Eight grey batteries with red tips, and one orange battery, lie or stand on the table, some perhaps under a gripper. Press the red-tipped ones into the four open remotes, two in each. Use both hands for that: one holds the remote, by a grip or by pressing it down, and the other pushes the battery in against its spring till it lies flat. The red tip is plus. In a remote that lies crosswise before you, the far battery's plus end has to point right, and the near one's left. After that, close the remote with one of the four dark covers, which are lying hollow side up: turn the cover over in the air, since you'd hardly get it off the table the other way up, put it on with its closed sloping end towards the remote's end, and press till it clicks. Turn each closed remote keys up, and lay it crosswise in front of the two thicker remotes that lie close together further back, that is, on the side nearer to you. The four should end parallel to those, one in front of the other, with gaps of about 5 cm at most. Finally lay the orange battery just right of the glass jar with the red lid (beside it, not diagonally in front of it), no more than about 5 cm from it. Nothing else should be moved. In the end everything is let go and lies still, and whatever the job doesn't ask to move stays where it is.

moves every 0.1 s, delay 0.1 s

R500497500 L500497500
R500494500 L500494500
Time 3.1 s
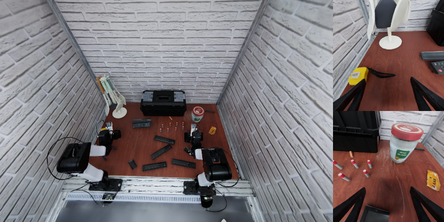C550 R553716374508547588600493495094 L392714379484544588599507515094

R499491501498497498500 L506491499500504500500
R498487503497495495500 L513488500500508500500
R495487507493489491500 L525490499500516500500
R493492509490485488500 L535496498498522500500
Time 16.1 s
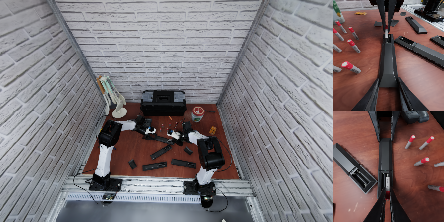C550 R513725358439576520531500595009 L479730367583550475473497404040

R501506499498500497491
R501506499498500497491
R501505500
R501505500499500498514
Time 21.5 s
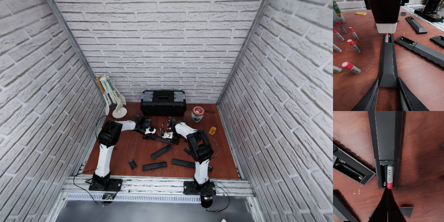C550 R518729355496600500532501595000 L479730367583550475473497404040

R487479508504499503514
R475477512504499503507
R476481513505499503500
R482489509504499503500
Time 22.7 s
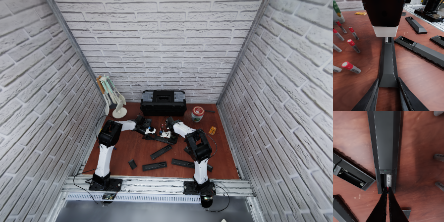C550 R513728357495600502531499595004 L479730367583550475473497404040

R497503497499500501500
R495483507505500503500
R491474504503500502521
R488465502501500501521
R488467503502500502512
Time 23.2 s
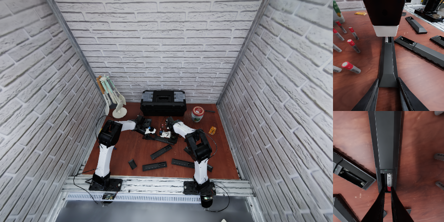C550 R513726357495600501531500595024 L479730367583550475473497404040

R490474503503500502500
R496484500
R496486501
R495485503503500502500
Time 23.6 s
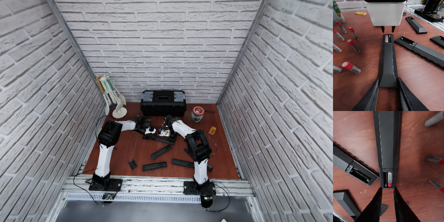C550 R512723357495600501531501595024 L479730367583550475473497404040

R495485504503500502500
R495486505504500502500
R496489504503500502500
R497494502
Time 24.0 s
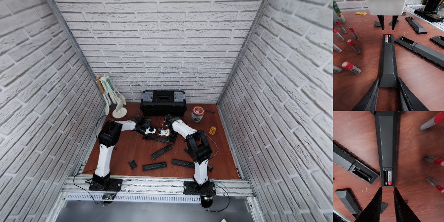C550 R511721357495600502531499595024 L479730367583550475473497404040

R498499502
hold
R500502500
R500503499
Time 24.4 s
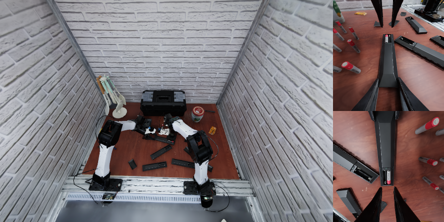C550 R510719358494600504531498595024 L479730367583550475473497404040

R500503499
R500503499
R500503499
R500503499
R500503499
R500503499
R500499499500500500507
R500495499500500500507
R504491504501500504500
R508489508503501508500
R515490517506501515500
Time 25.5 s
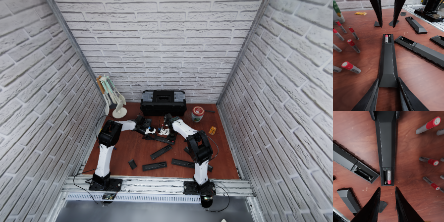C550 R511719358493600503531499595031 L479730367583550475473497404040

R522492524510502521500
R525495528512501525500
R521497531514500527500
R516496533516498529500
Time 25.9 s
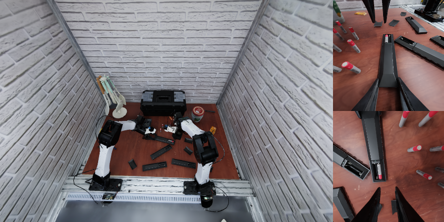C550 R520719363476597508538501592031 L479730367583550475473497404040

R515495533517498529500
R515493534518498529500
R515494534518498529500
R515497533518497529500
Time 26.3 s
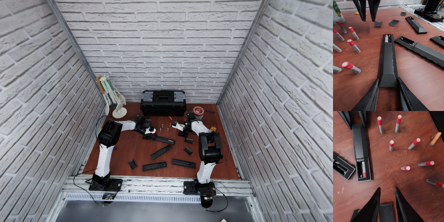C550 R528720372453586521543501590031 L479730367583550475473497404040

R516502530516497529500
R517503528515498529500
R518500528516498529500
R518497529517499529500
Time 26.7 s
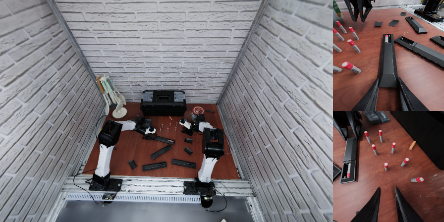C550 R536722381434568531545503589031 L479730367583550475473497404040

R518493529517499528500
R513489524516498521500
R511486523515498519500
R510487520513499518500
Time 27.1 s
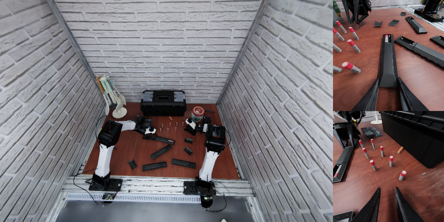C550 R542725387421547539546504589031 L479730367583550475473497404040

R512491519511500517500
R512495514508500515500
R508495513507500512500
R503493513507500509500
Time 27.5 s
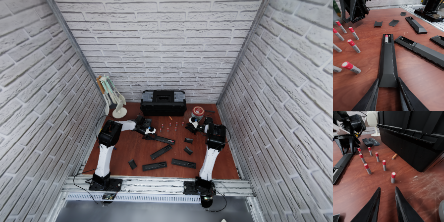C550 R544724392416533542546505589031 L479730367583550475473497404040

R500494513506500508500
R500496510505500506500
R498500507504499505500
R496502505502499504500
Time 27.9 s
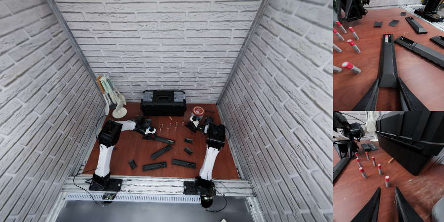C550 R545723396414525545547503588031 L479730367583550475473497404040

R496502502502499503500
R496502501
R497501499
R498503498
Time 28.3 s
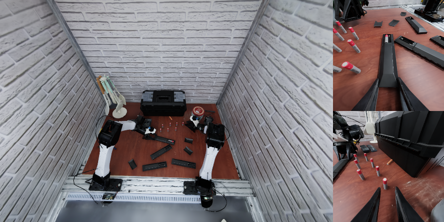C550 R544723398414523546548503588031 L479730367583550475473497404040

R498504497
R498504496
R498505496
R498504497
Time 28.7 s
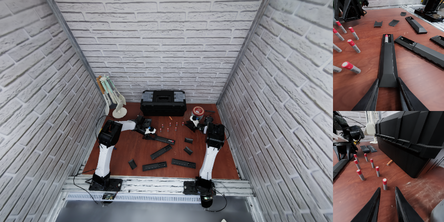C550 R544723397414522545547503588031 L479730367583550475473497404040

R499502499
hold
hold
hold
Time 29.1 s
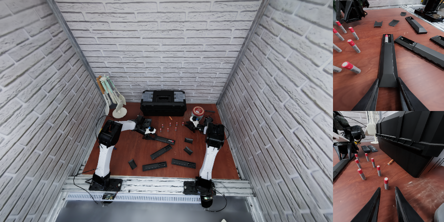C550 R544724397413522545547503588031 L479730367583550475473497404040

hold
R493501502
R487503504
R482504506
R481505508
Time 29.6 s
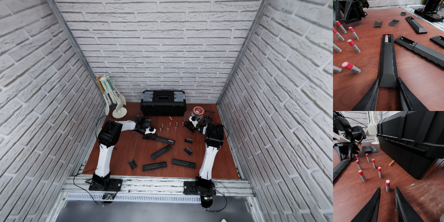C550 R541724397412521543545504589031 L479730367583550475473497404040

R490504508500503498500
R499503508500504498500
R505502507501504498500
R506502506500504498500
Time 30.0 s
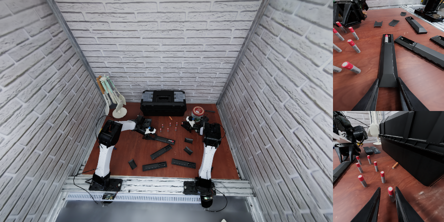C550 R536724397411520542543504590031 L479730367583550475473497404040

R506503506500504497500
R506503505500504497500
R505502505500503498468
R503501503500502499468
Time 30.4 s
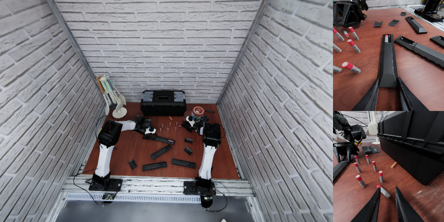C550 R536725398412521543545504589022 L479730367583550475473497404040

R502500502500501499487
hold
hold
hold
